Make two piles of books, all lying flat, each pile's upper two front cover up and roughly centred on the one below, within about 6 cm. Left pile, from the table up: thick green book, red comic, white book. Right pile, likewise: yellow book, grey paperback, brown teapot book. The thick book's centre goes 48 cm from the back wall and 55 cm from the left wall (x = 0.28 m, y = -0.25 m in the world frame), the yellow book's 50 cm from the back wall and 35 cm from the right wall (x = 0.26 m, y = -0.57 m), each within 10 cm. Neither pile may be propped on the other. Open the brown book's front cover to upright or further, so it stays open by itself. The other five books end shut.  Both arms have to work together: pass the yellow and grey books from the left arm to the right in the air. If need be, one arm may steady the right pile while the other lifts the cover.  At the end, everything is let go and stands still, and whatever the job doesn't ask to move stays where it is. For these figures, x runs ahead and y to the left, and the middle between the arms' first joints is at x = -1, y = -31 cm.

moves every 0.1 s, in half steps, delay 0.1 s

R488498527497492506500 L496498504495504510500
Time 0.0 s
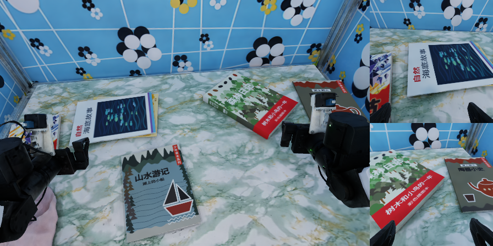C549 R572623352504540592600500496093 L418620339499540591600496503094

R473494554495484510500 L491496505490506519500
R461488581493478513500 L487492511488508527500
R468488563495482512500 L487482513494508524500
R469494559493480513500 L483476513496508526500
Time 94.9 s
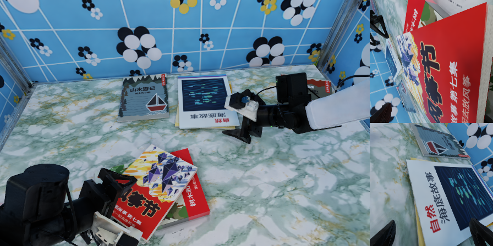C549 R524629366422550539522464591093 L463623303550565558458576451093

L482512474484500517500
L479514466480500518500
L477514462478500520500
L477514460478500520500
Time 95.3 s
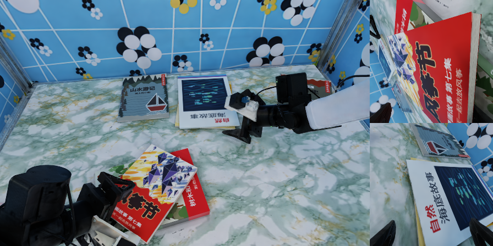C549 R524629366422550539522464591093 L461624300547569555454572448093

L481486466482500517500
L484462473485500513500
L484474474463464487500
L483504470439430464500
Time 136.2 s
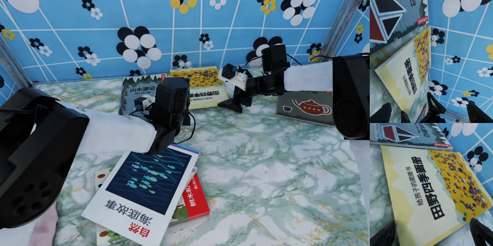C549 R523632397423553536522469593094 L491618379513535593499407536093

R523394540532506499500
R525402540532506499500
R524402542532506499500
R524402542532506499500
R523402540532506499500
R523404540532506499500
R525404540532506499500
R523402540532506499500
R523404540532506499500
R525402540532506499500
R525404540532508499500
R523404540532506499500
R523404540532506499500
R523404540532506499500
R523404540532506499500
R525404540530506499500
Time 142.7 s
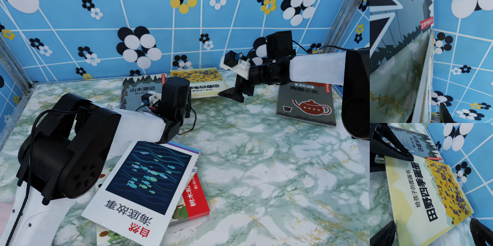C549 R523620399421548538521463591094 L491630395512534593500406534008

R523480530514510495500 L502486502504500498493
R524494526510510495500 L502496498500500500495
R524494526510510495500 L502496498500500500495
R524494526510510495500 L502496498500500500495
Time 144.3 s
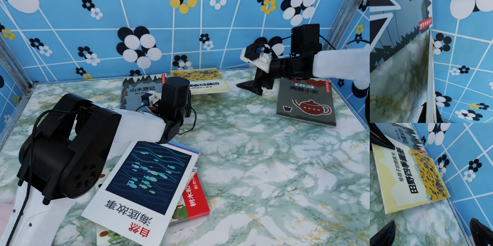C549 R540614402426546549527453584094 L491628396512532594499405532006

R546520432500488500500
R529512446500488502500
R529506444508486503500 L499472486504500502495
R522504436514484501500 L500444472510500503495
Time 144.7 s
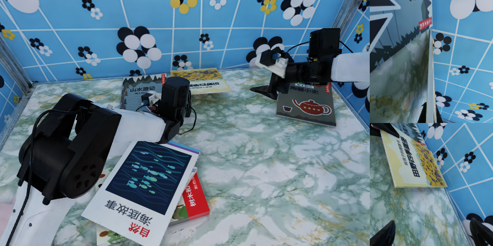C549 R549614397428546552526448582094 L491628396512532594499405532006

R521504422520480502500 L499418462514500503495
R509502439516482503500 L503418468514500501495
R513498443520482504500 L506406460520508500495
R513498439522482502500 L504394452524514496495
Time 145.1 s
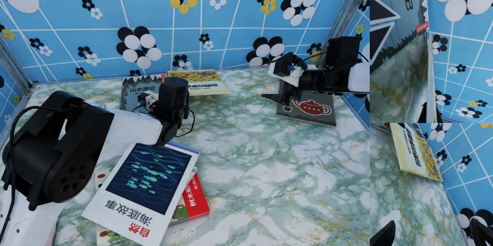C549 R555613389427542554521439576094 L489625391511532594503405532006

R517502425524480502500 L503378442529518493495
R509502443516484503500 L512384461527516490495
R507498440520482504500 L510382457531524485495
R506498430526480502500 L505378448534534481495
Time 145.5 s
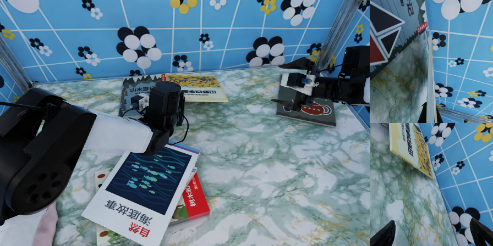C549 R561612383426536557517429568094 L487622382515533593509406532006

R505504426522480504500 L501378448534534479495
R488498427526480502500 L499368446536538477495
R462492428532478501500 L493364445538540475495
R454496434526478502500 L492366453538536475495
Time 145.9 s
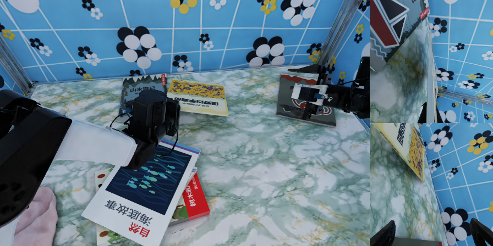C549 R564610375424529558513419557094 L486621371531534589513406532006

R435492438528480500500 L494362455540536475495
R419490443528480500500 L500360452540540475495
R409494440526480500500 L499366446540540475495
R409492444526482500500 L503376464538530477495
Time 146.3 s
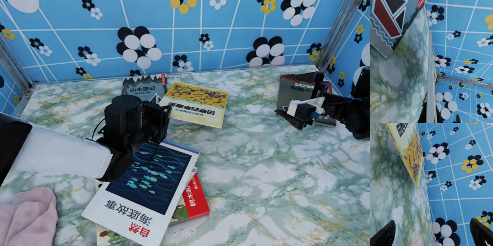C549 R556607367421521557507410543094 L482616362546531583513405528006

R416492448526486500500 L509384485538520479495
R424494451524490500500 L514394497534512481495
R445498463516492501500 L510400501532508483495
R455500468512494501500 L506404503531504485495
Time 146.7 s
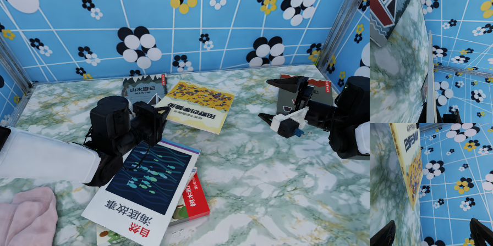C549 R543604359416512553503404527094 L482613358554528580513404525006

R460504470508496501500 L504404502531504485495
R457512468504496502500 L502404504531502485495
R461514468500494502500 L504404504532502483495
R468516473498496502500 L502404504532502483495
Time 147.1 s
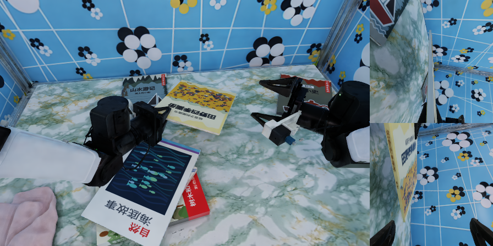C549 R538602356415507553502401516094 L483613358554528579513404525006

R474520478494496501500 L502404504530502483495
R474522478494496501500 L502404502530502483495
R474524478492496501500 L502406502529502485495
R474526476492496499500 L502406504529502485495
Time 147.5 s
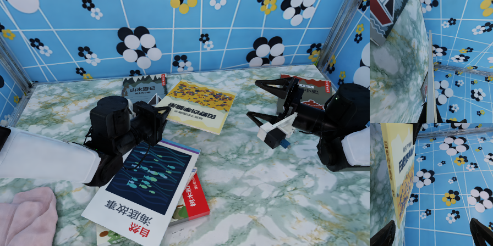C549 R535600355415504552502401510094 L483613358554527579513404524006

R476528478490496499500 L502406504530502483495
R482528480490498499500 L504406504530502483495
R487528483488498499500 L504406504530502483495
R489530485488498501500 L502404504530502483495
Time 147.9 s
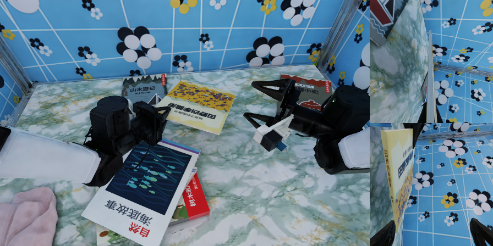C549 R533600354415503552502400508094 L483613358554527579513404524006

R489530485488496501500 L502404504530502483495
R489530485486496501500 L502404504530502483495
R489534485484496501500 L502406504529502485495
R489536485482496500500 L502406504529502485495
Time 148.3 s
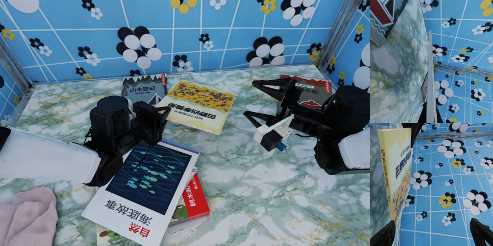C549 R533599354415502552502400506094 L483613358555527579513404524006

R489536485482496500500 L502410504529502485495
R489536485482496500500 L502420504527502484495
R489536485482496500500 L502426504525502486495
R489536485482496500500 L500428504523502486495
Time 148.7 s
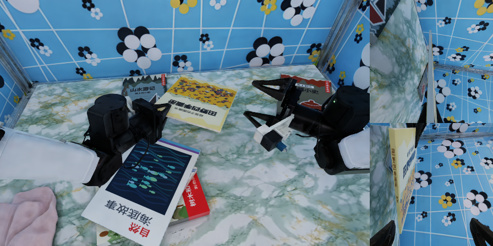C549 R533599354415502552502400506094 L483610358555524580512403522006

R491534487484498501500 L500430504523500486495
R493528491486498501500 L500430504523500486495
R496520498490498499500 L500430504523500488495
R498518500492500499500 L500430504523500488495
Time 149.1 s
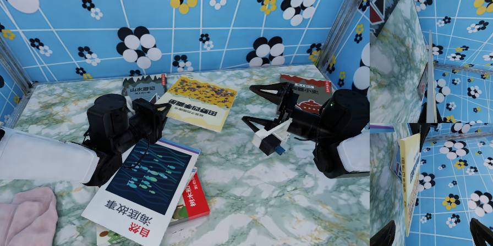C549 R532601352414504551502401510094 L483610358556524579512403521006

R500516500492500499500 L500430504523500486495
R500514500 L500430504523500486495
R500512500 L500430504523500488495
R500512500 L500430504523500488495
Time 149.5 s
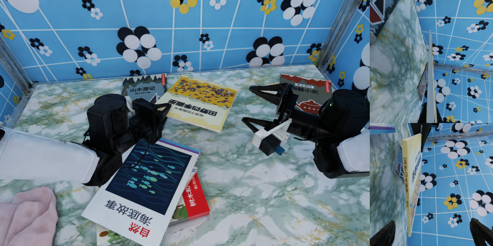C549 R532602352414505551501401512094 L483610358556524579512403521006

R500510500 L500430504523500486495
R498510500 L500430504523500486495
R498510500 L500430504523500488495
R500510500 L500430504523500488495
R500510500 L500430504523500488495
R500510500 L500430504523500486495
R483520513488496505500 L500430504523500486495
R465530527479494510500 L500434504521500488495
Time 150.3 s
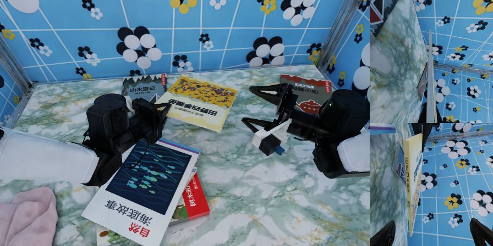C549 R532602352414505551502401513094 L483609358556523580511403520006

R450532538479494510500 L500440504519500488495
R452522538485496509500 L500444504519500490495
R461508533491500507500 L500446504519500490495
R478504526493502505500 L500446504517500489495
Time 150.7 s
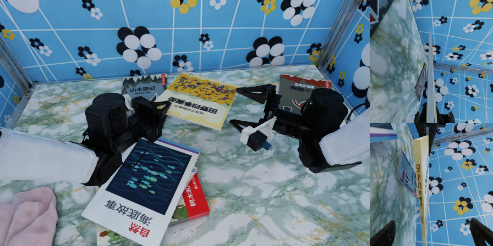C549 R524606356412506546504402521094 L483608358556522580511402519006

R482506522496502504500 L500446504517500489495
R484506521 L500446504519500490495
R482508520 L500446504517500489495
R482508519 L500446504517500489495
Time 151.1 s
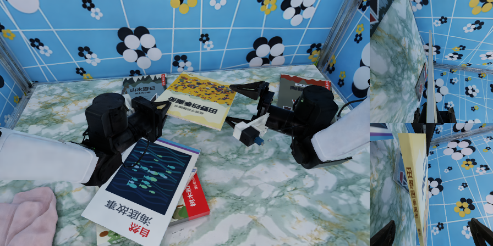C549 R521606358412505546506403522094 L483608358556522580511402519006

R482510519 L500446504517500489495
R484510519 L500446504517500489495
R482512519 L500448504517500489495
R488512517 L500450504517500489495
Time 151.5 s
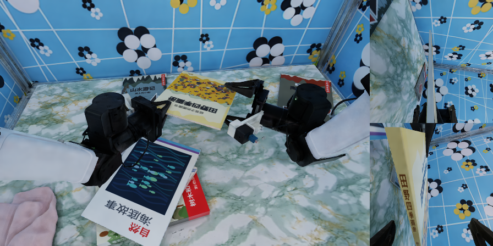C549 R518606360412505546506403521094 L483607358556521580510402518006

R493512513 L500460504515500491495
R497512512 L500470502511500493495
R497512510 L500476502509500495495
R497510508 L500478502509500495495
